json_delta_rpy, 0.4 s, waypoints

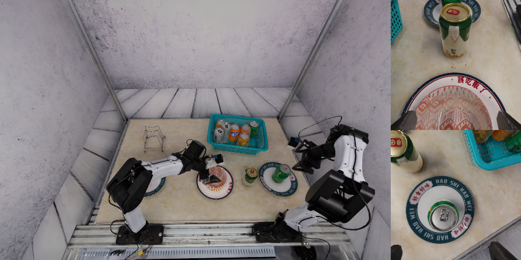R 257 -410 219, 28 33 -90, 86 -50 9, 88. L 249 -52 121, -2 -81 -59, -100 1 3, 82. Camera -139 55 875, 67 0 -75, -1 -100 -1

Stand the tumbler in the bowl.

{"right": {"position": {"x": 0.0, "y": -0.2, "z": 0.2}, "rotation": {"roll": 0.0, "pitch": 0.1, "yaw": 0.0}, "grip": 1.00}, "left": {"position": {"x": 7.1, "y": -5.1, "z": -16.6}, "rotation": {"roll": -0.5, "pitch": -0.8, "yaw": 1.0}, "grip": 0.77}}
